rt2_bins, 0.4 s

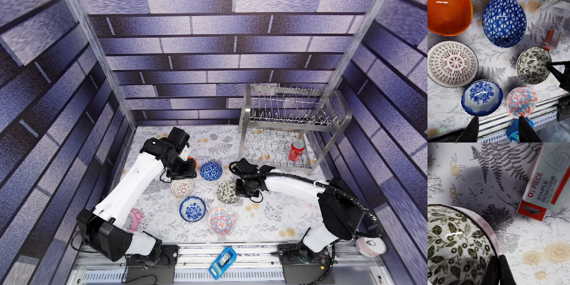R 237 -71 70, 18 20 -96, -11 -97 -22, 4. L 241 153 229, 15 -30 -94, -9 -95 29, 42. Camera -130 56 884, 64 0 -77, -1 -100 -1

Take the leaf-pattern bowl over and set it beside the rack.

0 118 148 155 130 125 131 255 128 128 128 128 128 128 142
